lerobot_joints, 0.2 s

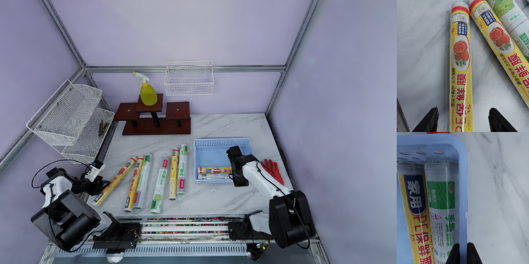R joints 15 74 44 -53 12 105, 219 -277 77, 16 -18 -97, -99 -1 -16, 6. L joints 51 73 43 -53 36 76, 211 403 99, 51 -30 -81, -48 -88 2, 56. Camera -119 -71 884, 63 0 -78, -1 -100 -1
{"right_j1.pos": 15.1, "right_j2.pos": 73.6, "right_j3.pos": 44.4, "right_j4.pos": -53.3, "right_j5.pos": 12.4, "right_j6.pos": 104.6, "right_grip.pos": 6, "left_j1.pos": 50.9, "left_j2.pos": 72.8, "left_j3.pos": 42.8, "left_j4.pos": -52.6, "left_j5.pos": 36.0, "left_j6.pos": 76.1, "left_grip.pos": 62}

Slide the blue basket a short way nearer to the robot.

{"right_j1.pos": 15.1, "right_j2.pos": 74.3, "right_j3.pos": 42.8, "right_j4.pos": -56.4, "right_j5.pos": 11.1, "right_j6.pos": 105.2, "right_grip.pos": 34, "left_j1.pos": 50.9, "left_j2.pos": 72.8, "left_j3.pos": 42.8, "left_j4.pos": -52.6, "left_j5.pos": 36.0, "left_j6.pos": 76.1, "left_grip.pos": 61}
